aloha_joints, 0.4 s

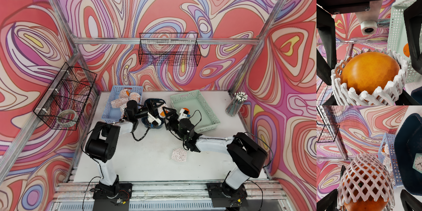R joints 46 97 46 46 12 90, 363 23 209, 83 55 -6, -5 -5 -100, 91. L joints -18 106 55 51 54 93, 405 40 215, 33 -94 0, 3 2 -100, 70. Camera -130 63 885, 63 0 -77, -1 -100 0
[-0.318, 1.848, 0.955, 0.882, 0.946, 1.622, 0.77, 0.795, 1.686, 0.796, 0.809, 0.214, 1.570, 0.99]

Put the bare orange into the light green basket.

[-0.318, 1.848, 0.955, 0.882, 0.946, 1.622, 0.66, 0.778, 1.705, 0.827, 0.826, 0.189, 1.556, 1.00]
